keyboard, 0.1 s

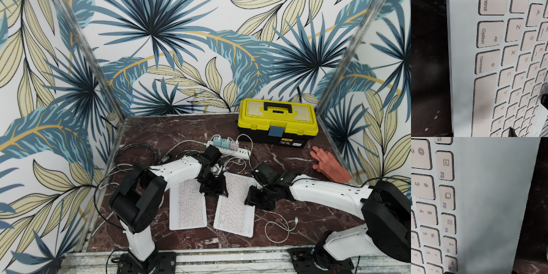R 160 795 286, -35 94 6, 92 35 -19, 41. L 42 777 319, 48 86 -16, 86 -50 -13, 41. Camera 832, -3 78 63, 100 3 0

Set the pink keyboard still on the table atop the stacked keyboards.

R> a10 f1 q1 x1 L> a12 f1 q1 x1
